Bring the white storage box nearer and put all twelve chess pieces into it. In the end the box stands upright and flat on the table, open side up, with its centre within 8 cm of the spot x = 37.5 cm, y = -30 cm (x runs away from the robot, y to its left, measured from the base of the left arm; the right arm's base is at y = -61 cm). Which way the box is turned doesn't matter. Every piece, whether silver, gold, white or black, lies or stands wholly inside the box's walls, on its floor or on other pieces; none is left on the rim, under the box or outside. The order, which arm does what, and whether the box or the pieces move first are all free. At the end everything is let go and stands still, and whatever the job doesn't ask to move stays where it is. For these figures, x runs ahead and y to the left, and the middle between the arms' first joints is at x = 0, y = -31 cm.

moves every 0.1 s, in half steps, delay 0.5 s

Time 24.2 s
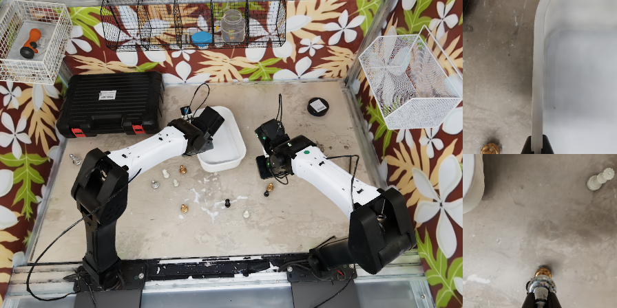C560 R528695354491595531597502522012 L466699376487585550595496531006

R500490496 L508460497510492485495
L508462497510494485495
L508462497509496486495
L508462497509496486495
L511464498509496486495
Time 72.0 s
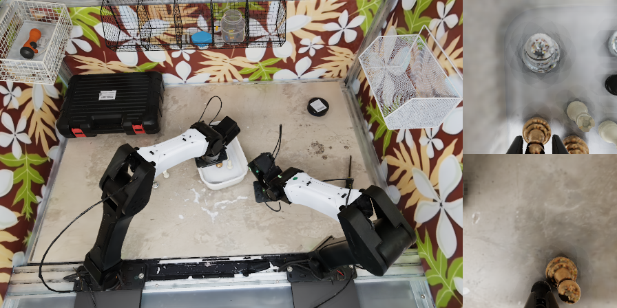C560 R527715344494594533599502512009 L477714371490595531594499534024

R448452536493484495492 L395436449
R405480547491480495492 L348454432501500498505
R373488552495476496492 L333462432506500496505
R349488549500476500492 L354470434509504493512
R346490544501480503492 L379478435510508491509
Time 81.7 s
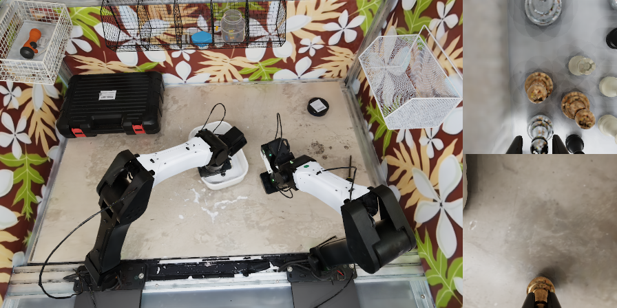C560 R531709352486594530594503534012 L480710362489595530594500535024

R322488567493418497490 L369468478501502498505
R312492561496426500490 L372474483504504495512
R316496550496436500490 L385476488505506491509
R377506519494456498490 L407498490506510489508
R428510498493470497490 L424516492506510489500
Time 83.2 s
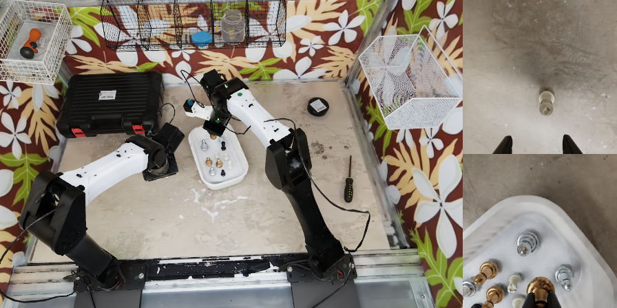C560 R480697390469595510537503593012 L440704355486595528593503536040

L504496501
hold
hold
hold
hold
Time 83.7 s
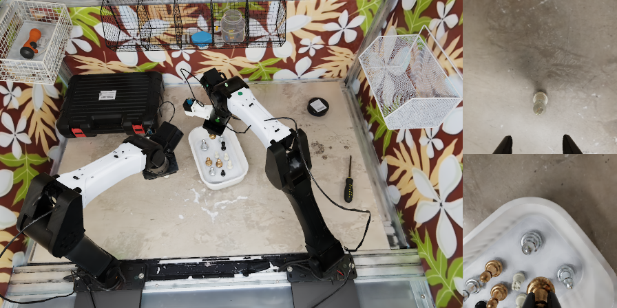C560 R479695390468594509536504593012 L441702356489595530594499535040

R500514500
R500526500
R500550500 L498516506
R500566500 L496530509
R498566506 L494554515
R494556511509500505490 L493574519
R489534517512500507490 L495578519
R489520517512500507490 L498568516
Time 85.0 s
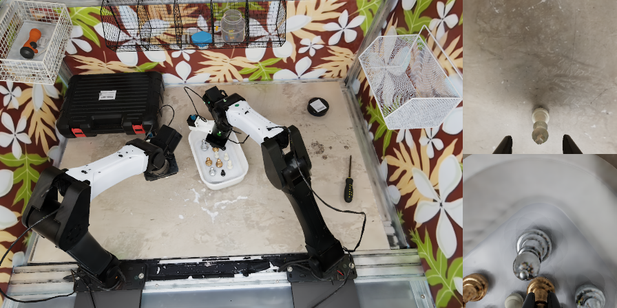C560 R481713388470595505536507593012 L440710358490595531594498535040

R503502499 L498522493493502502500
R505502498501500498514 L498518493493502502461
R505502498501500498513 L498512495497500503461
R505502498501500498511 L499504497499500502482
R501494503 L499502497499500502489
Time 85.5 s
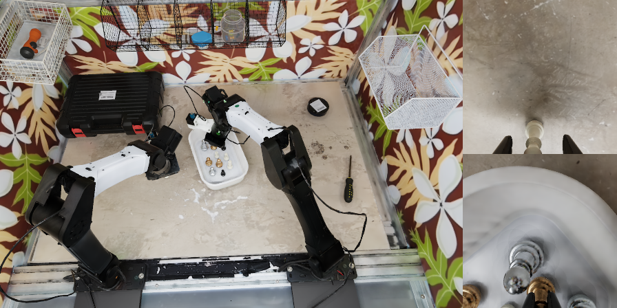C560 R479713390468594508536505593012 L440712360491594533594496535040

R497488507 L499502497499500502489
R497486507 L499502497499500502489
R496470505
R496452505
R499416504 L504484501
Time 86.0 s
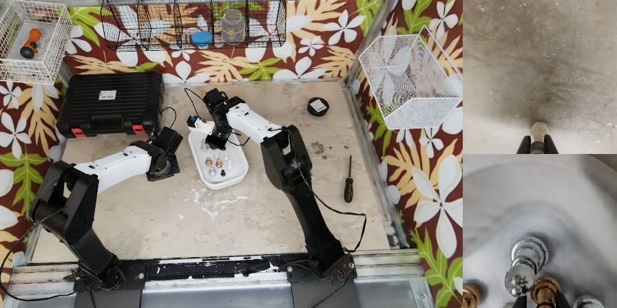C560 R480715388469595507536505593024 L440714360491595531594498534012

R500390500501502503500 L509468505
R525382486498514499500 L536430524
R548384469496526499500 L563396543
R593416448493550497500 L590382560
R620444439493570497500 L596390556
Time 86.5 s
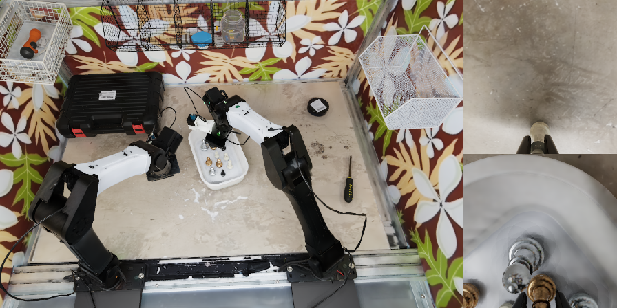C560 R480712390468594508536504593024 L440714360491595531594498534012

R638474441494586500508 L593430548494494504490
R637486460501594503508 L589462542492492505490
R632498467507598505517 L575490533492492505490
R631500466509600504514 L566502529493492506490
R616500471509592504512 L541504516496494505490
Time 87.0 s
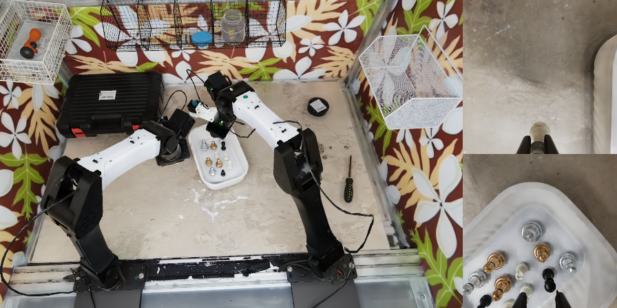C560 R486693385469594513546503589024 L453700369493594534595495532012

R605500478509586504506 L522500509499494504490
R571502493509564505500 L503494499501494503490
R548506499506546502500 L499484502504494501490
R521502506506528502500 L500480504506496500490
R511500506504516501500 L500480504504496500490
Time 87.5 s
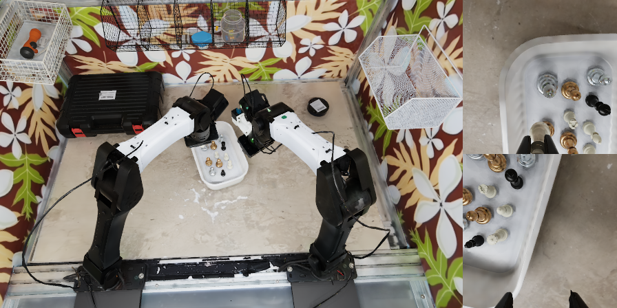C560 R515693371482596523585503552046 L473697380493595531595497532012

R507498505504510501500 L502480505504496500490
R505496504504508501500 L502482505504496500490
R505496504504508501500 L502486505
R505496504502506501500 L500494500
R505498504
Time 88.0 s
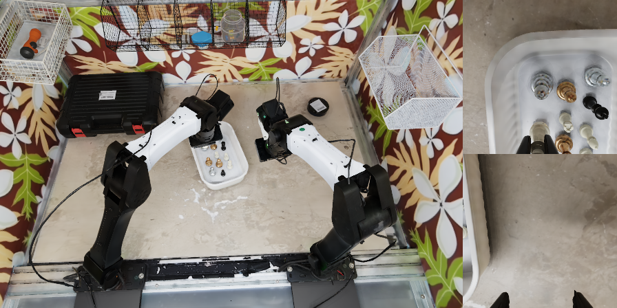C560 R528694368490595530597502523050 L474699380491595529594500533012

R504498501
hold
hold
hold
hold
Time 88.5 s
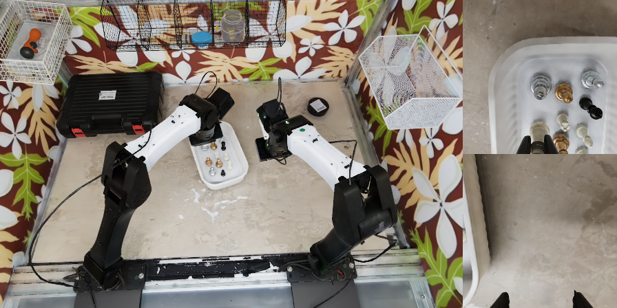C560 R528693368491595531598503521050 L474696381490595530594499534012

hold
L502514501
L502526501
L502550501
L500574500
L502582501
L505580504
L506566507505500498490
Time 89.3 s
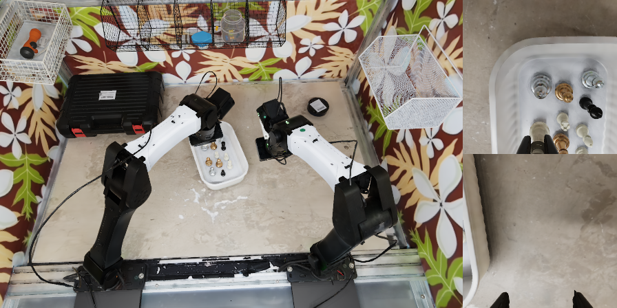C560 R528693368491594531598503520050 L474696381490595530594499535012

L505552508506500496490
L505530508506500496490
L504516506
L501508503
L498510499
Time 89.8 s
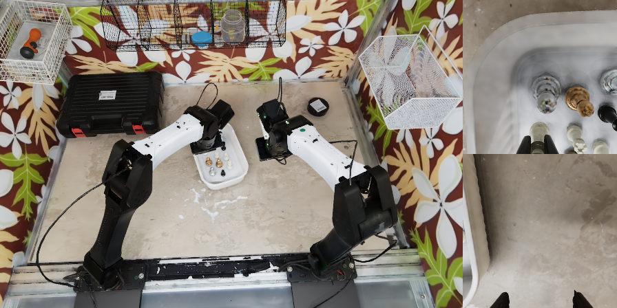C560 R528693368491594531598503520050 L473709380489595529594501535012

L497510497
L495510496
L497508497499500502514
L497504497499500502513
L497504497498500499511
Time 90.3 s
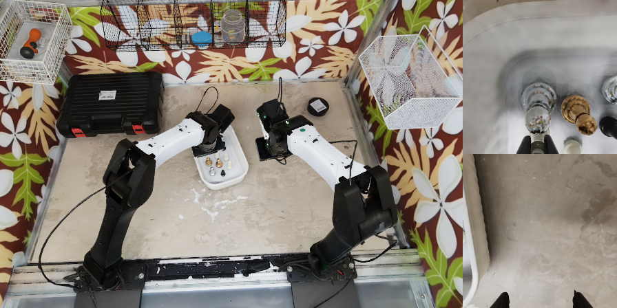C560 R528693368491594531598503520050 L474713381490595531594498534012

hold
hold
L501496503
L501478503
L501460503
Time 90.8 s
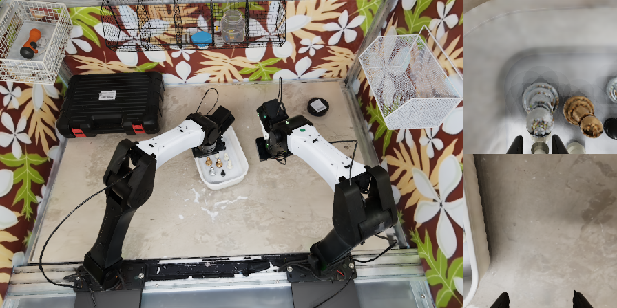C560 R528693368491594531598503520050 L474714380490595531594499534023

L503426503
L506396502
L499386497501502498500
L489388489500504500500
L455420466497518501500
L429438450497530501500
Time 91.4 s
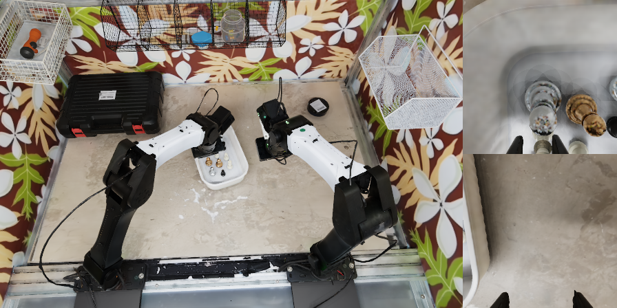C560 R528693368491594531598503520050 L474713380489595530594499534023

L392452431498550499518
L377456436505564493518
L386464446508570490519
L407466458511572487510
L457470484513560488505
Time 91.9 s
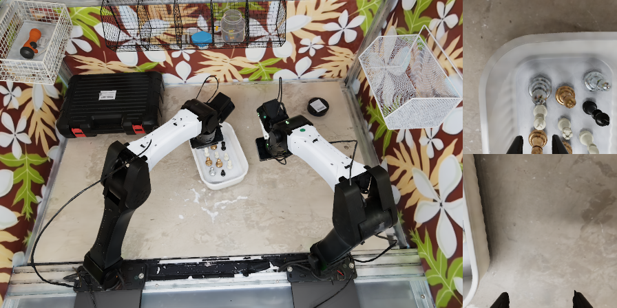C560 R528693368491594531598503520050 L472700379490595530595501531023

L485478494511548489500
L509480505510532491500
L515484506507522492500
L513480505507514494500
L513478505507510492500
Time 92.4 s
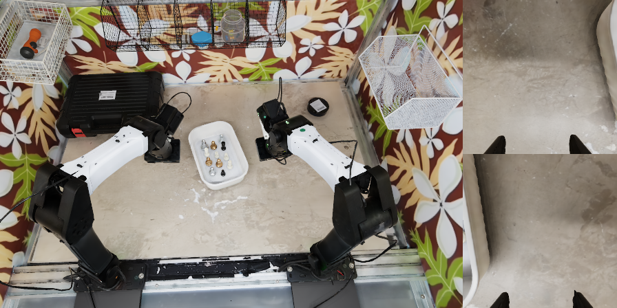C560 R528693368491595531598503520050 L444696363498596527600502503050

L511478504507508492500
L511478504507506492500
L507480503507504494500
L504488501
L502496501
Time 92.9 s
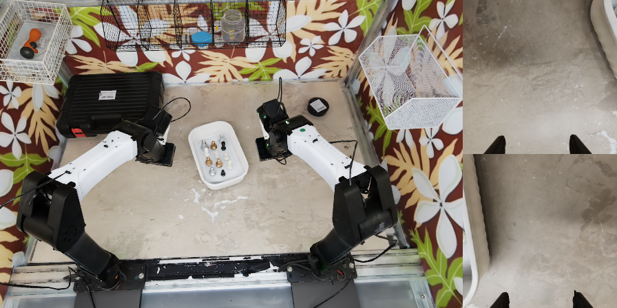C560 R528693368491595531598503520050 L442696363503596528599500488050

hold
hold
hold
hold
hold
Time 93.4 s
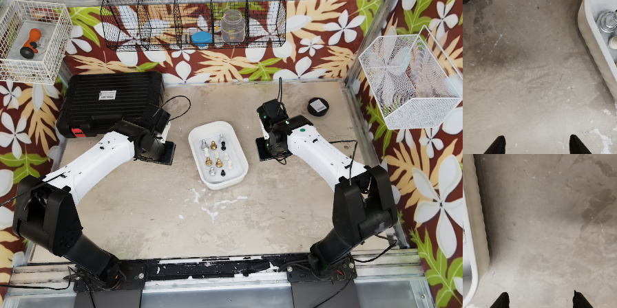C560 R528693368491595531598503520050 L444694363507595531599497485050

hold
hold
hold
hold
hold
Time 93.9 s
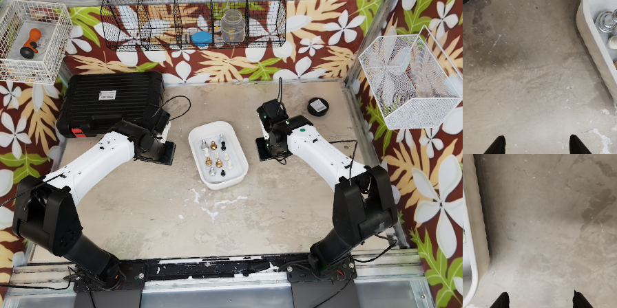C560 R528693368491595531598503520050 L444694363507595531599497485050

hold
hold
hold
hold
hold
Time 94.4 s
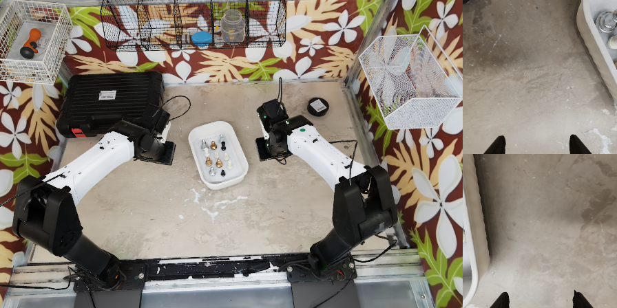C560 R528693368491595531598503520050 L444694363507595531599497485050

done
